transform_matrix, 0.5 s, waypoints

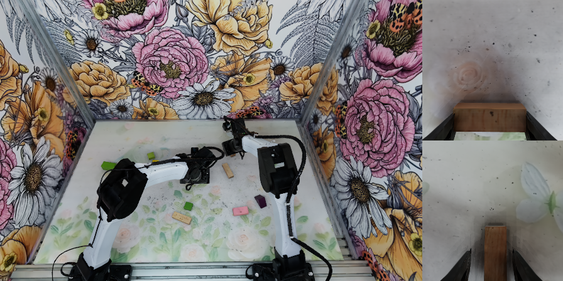R 537 -158 25, 50 22 -84, 40 -92 0, 48. L 380 0 21, 42 0 -91, 0 -100 0, 75. Camera -139 -58 884, 65 -1 -76, -1 -100 0
right matrix: 0.770 0.401 0.496 0.537 0.338 -0.916 0.216 -0.158 0.541 0.001 -0.841 0.025; gripper: 0.048
left matrix: 0.909 0.001 0.417 0.380 0.001 -1.000 0.000 0.000 0.417 0.001 -0.909 0.021; gripper: 0.075

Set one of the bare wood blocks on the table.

right matrix: 0.777 0.402 0.484 0.534 0.341 -0.916 0.212 -0.160 0.529 0.000 -0.849 0.020; gripper: 0.047
left matrix: 0.913 0.001 0.409 0.377 0.001 -1.000 0.000 0.001 0.409 0.000 -0.913 0.017; gripper: 0.034
